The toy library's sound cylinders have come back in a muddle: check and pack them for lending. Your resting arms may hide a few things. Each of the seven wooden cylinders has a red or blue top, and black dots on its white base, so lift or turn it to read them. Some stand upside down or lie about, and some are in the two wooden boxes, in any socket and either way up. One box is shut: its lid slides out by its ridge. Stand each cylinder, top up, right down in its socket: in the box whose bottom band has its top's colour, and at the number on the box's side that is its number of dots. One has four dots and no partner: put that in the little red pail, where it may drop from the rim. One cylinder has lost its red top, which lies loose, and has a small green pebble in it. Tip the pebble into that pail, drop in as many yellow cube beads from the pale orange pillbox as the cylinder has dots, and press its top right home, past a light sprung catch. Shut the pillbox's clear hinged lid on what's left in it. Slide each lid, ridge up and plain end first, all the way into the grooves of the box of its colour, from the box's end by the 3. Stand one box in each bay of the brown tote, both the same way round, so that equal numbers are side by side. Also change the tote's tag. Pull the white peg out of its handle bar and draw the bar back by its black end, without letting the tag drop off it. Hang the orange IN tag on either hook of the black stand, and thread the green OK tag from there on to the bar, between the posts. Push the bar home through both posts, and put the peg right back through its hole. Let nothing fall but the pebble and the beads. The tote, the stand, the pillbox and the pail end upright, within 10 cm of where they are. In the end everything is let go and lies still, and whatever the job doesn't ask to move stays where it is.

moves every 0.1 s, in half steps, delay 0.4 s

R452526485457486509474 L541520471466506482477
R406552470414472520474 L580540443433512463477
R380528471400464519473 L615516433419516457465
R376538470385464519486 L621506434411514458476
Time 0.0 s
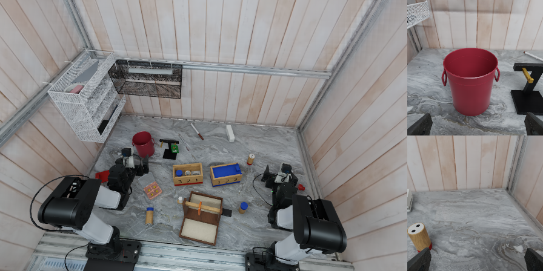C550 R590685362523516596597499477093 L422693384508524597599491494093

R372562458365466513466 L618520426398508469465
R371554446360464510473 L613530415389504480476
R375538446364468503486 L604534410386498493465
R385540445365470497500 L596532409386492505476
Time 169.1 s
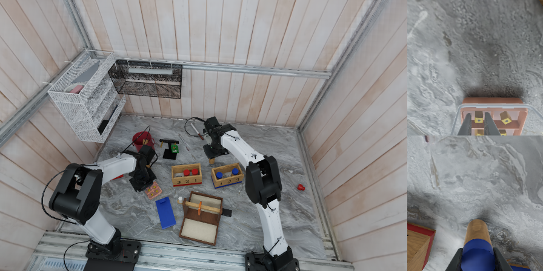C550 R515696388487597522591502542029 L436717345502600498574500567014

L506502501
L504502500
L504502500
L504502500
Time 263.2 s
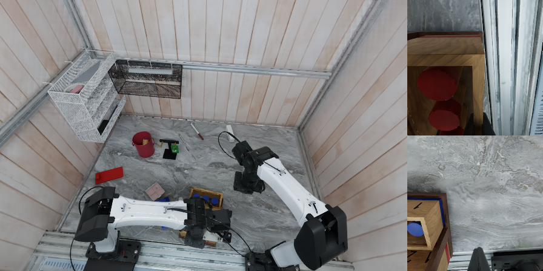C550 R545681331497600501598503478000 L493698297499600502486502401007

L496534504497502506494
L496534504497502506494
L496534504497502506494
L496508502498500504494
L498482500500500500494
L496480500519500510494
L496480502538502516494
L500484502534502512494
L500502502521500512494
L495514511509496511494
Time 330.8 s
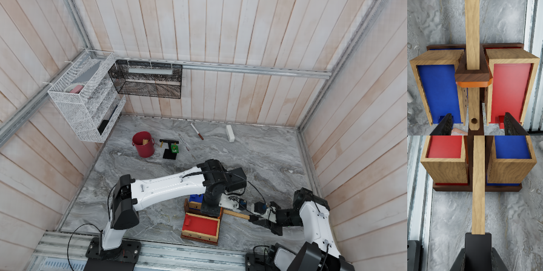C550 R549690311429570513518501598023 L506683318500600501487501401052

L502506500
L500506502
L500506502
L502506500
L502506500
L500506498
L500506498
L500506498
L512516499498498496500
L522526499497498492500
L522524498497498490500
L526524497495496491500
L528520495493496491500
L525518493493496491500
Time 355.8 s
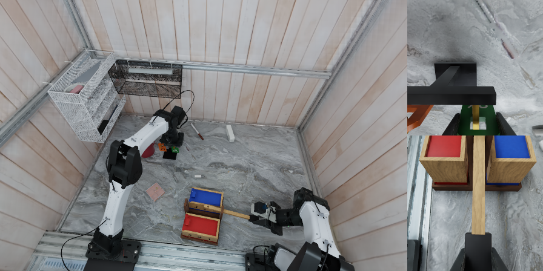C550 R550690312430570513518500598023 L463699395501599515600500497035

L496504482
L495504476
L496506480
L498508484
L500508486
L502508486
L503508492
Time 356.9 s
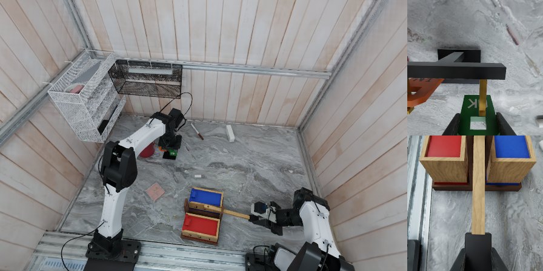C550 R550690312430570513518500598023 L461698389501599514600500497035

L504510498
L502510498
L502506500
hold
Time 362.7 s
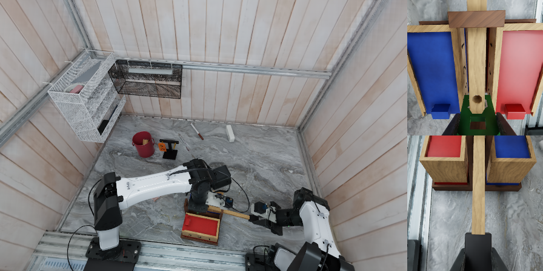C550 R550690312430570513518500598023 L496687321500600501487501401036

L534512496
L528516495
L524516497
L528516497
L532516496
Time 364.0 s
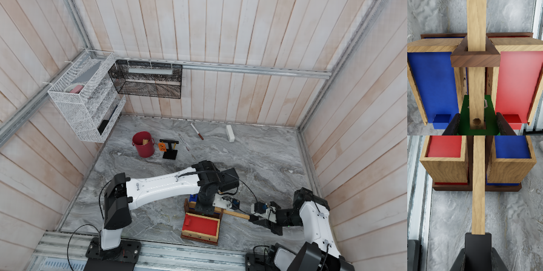C550 R549690312430570513518500598023 L501687320499600501488501401036

L500504502
hold
hold
hold
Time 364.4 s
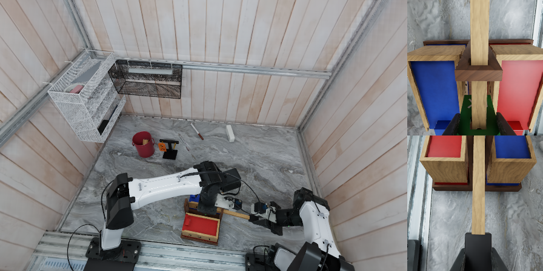C550 R549690312430570513518500598023 L504688320501600501488501401036

L502504498498500502490
L506508495496500502490
L515508494
L519508494
L521508494
L511506495
L507506495
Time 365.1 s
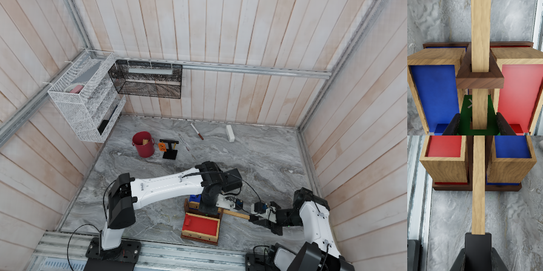C550 R550690312430570513518500598023 L505688320501600500488500401036

L507506495
L511506495
L513508494
L509506495
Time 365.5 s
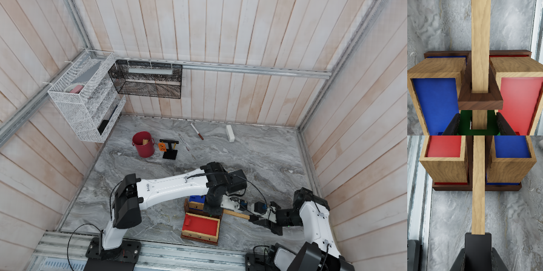C550 R550690312430570513518501598023 L509689319501600500488500401036

L502506496
L498504496
L494504497
L494504497
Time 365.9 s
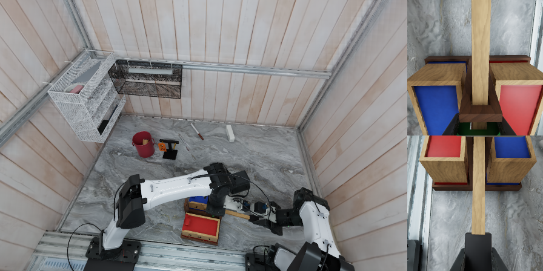C550 R550690312430570513518501598023 L512690318501600500488500401036

L494504497
L494504497
L494504499
L494504499
L494504499
L494504499
L494504499
L494504501
L494504499
L494504501
L494504501
L494504499
L494504501
L494504501
L498502500
L500498500500500500490
L500498500502500500516
L500498500502500500516
L500498500502500498512
L508496503
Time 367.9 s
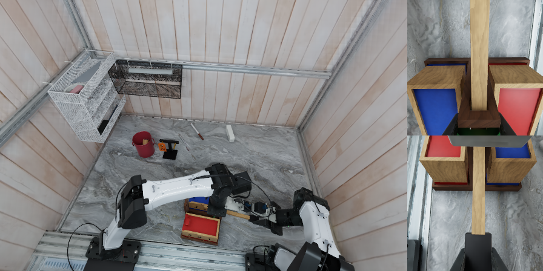C550 R550690312430570513518500598023 L512690318501600500488500401035

L511492505503500492500
L515490506503500492500
L515490506503500492500
L515488504503500492500
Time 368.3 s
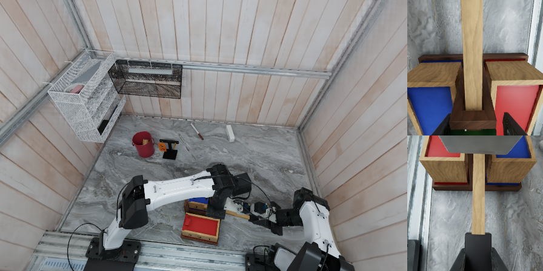C550 R550690312430570513518500598023 L510691317497600499488498401050

L496476504501500494500
L478464504500502498500
L478440504497502488500
L482418502496504480500
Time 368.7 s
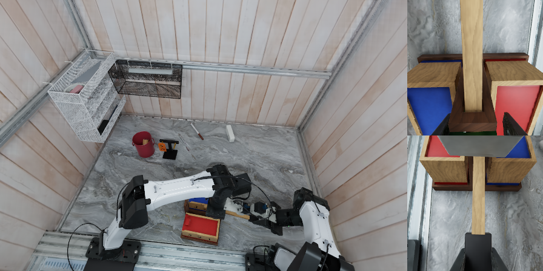C550 R550690312430570513518500598023 L510691317498600499488499401050

L484396538491498453500
L487388566484490429500
L476416605482486411482
L478442625487484401482
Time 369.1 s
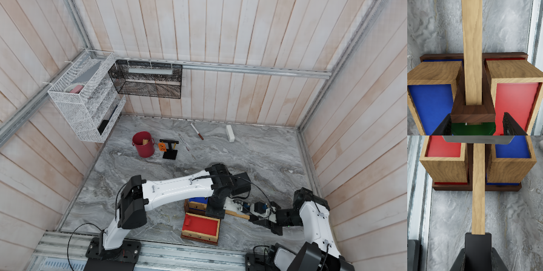C550 R550690312430570513518500598023 L510687318501600500487500401050

L478488629495492400490
L487510630505498399500
L492530624515506404500
L496534621526510408500
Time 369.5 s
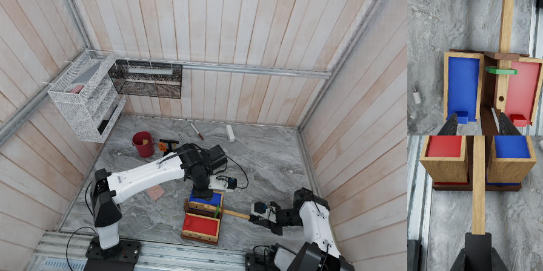C550 R550690312430570513518500598023 L501677333533594495501494400033

R496492500497502492490 L499542611533514416500
R490482501494502485490 L498556605534516426500
R487474508494504479490 L491592584522514443500
R489472511491508475490 L483614566511512456500
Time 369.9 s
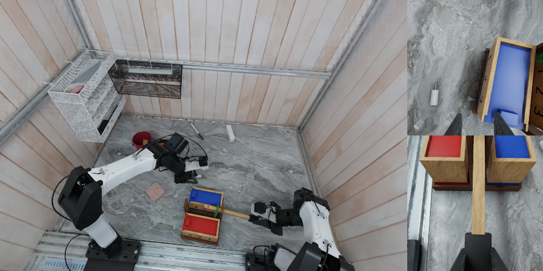C550 R550690312430570513518500598023 L492691352564576498510488401033

R479480512488512483490 L495566541512512466500
R470484518491514489490 L506514521515512474500
R459490515493510495490 L515470510518512478500
R455492513498504496490 L517464506516512482500
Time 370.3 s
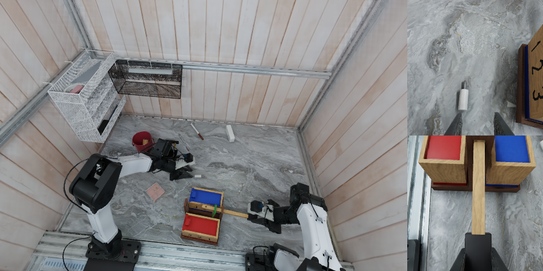C550 R547686312436576512517498599023 L488711366580559501509489401033

R451494514 L512472501510510485500
R449496514 L510474499509508487500
R465496512 L508480499507506491500
R481498508498506502490 L506486499503504494500
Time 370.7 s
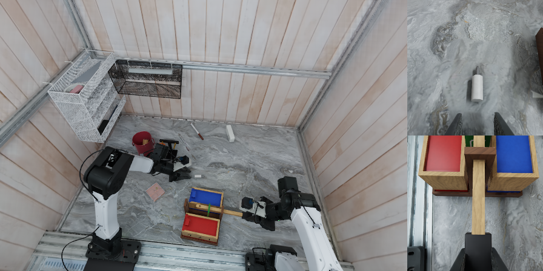C550 R540685313440579510517501599023 L487716369584554501508491401033

R493498507500506504490 L502490500
R495498509 L500494500
R497498508 L500496500
R497498506
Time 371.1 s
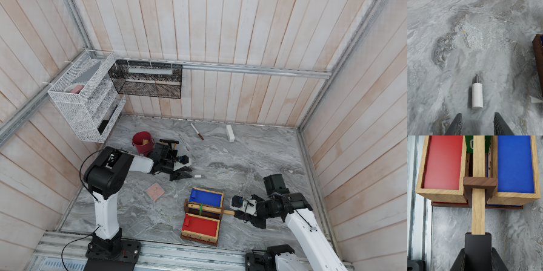C550 R535685314441580509517502599023 L489713369586550500504494400033

R497498506
R497498506
R497498506
R496498504
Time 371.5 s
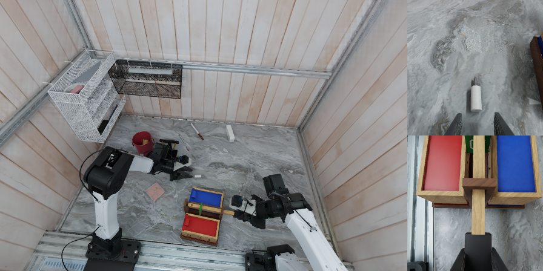C550 R535685314441580509518503598023 L489713369587549500503494400033

R498498504
R498496504
R498496504
R498498504
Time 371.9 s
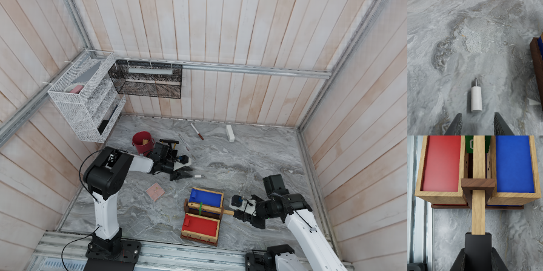C550 R534685314440580509518502598023 L489712369587549500503494400033

R498498504
R498498504
R498498504
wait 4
R502498502500500498490 L512508503500498502500
R502496500497500494490 L525514507502496500500
L533522506
R504496500 L533530504500496500500
R506496499 L527540503496496502500
R506496499 L513538505494494505500
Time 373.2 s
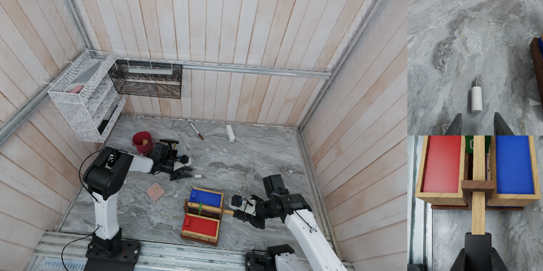C550 R534685314440579509518502598023 L490712369587549501504495400033

R506498499 L507530505496496504500
R506498499 L503530506
R504498500 L500536504
L500540504
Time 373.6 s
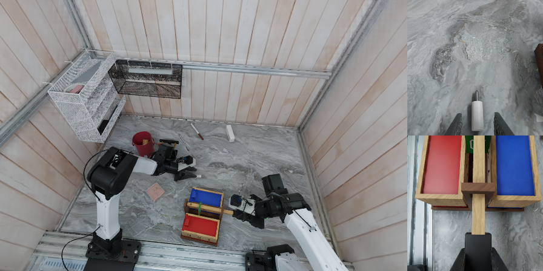C550 R534685314440580509518503598023 L495713369587549501504495400033

L500542502
L500542502
L500542502
L500538500
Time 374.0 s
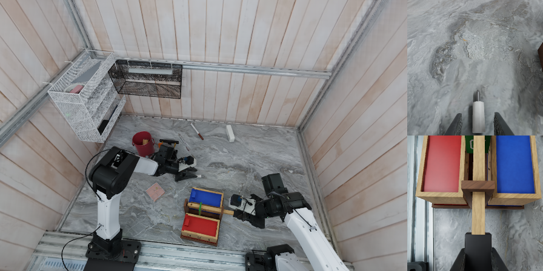C550 R534685314442581508518503598023 L495714369587549502505496400033

L500532500
L500528500
L500528498
L500528498
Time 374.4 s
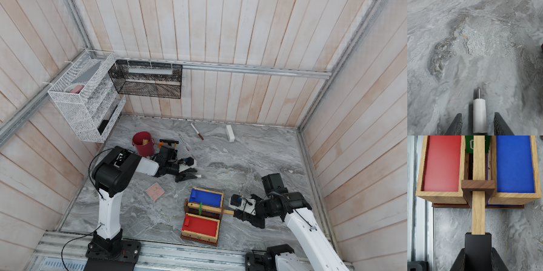C550 R534684314442581508518503598023 L495717370587549502505496400033

L500528498
L498524498
L500514498
L500504500
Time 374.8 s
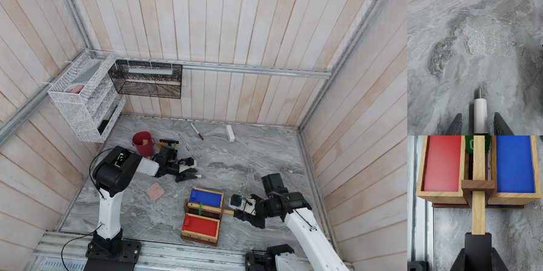C550 R534684314442581508518503598023 L495717370587549502505496400033

L500504498
L500504498
L498504498
L498504498
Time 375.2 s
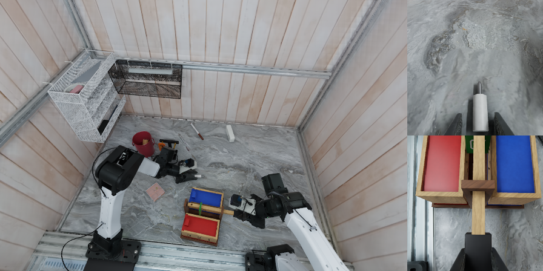C550 R534684314442581508518503598023 L495720370587550502505495400033

L498504498
L498504498
L498504498
L498504498
L498504498
L498504498
L498504498
L500504498
L500504498
L500504498
L498504498
L498504498
R484500504 L500504498498498500475
R469500508500498502490 L500504498498500500475
R471500507 L498504496496498500488
R483500506 L498504496496500500494
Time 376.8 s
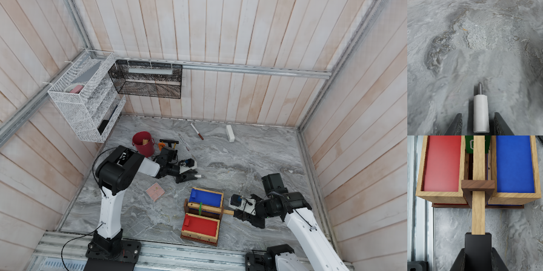C550 R534684314442581508518503598023 L495720370587549502505496400033

R490502501 L498504496496500500494
R492502501 L498504496496500500494
R494502501 L500502496
R494502501 L500490496
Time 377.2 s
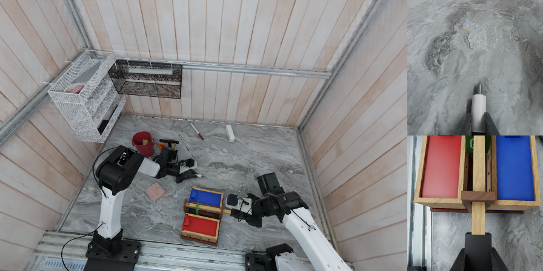C550 R531684315442581509517501599023 L495720370587549503505496400014

R494502501 L500480496498500502490
R496502500 L500470498
L500466498
L500460502
